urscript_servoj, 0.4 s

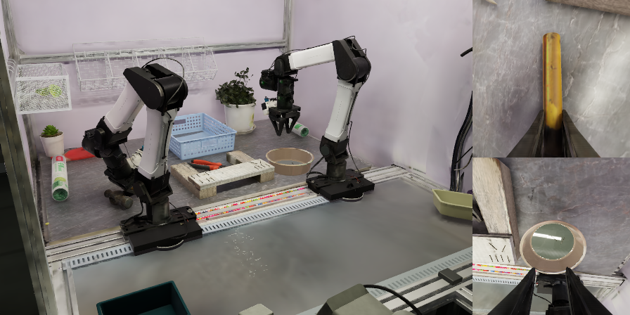R joints 19 80 64 -74 1 8, 215 -231 138, 0 0 -100, 17 -99 0, 45. L joints 28 73 27 -32 27 89, 213 330 29, 36 -32 -87, -86 -48 -18, 26. Camera -931 530 587, 83 -41 -38, -44 -90 0
servoj([0.3263, 1.3969, 1.1167, -1.2917, 0.0100, 0.1462]) # right
rq_move(133) # right
servoj([0.4966, 1.2791, 0.4762, -0.5662, 0.4657, 1.5449]) # left
rq_move(183) # left

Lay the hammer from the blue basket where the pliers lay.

servoj([0.4967, 1.3009, 0.4503, -0.6076, 0.4682, 1.5541]) # left
rq_move(128) # left
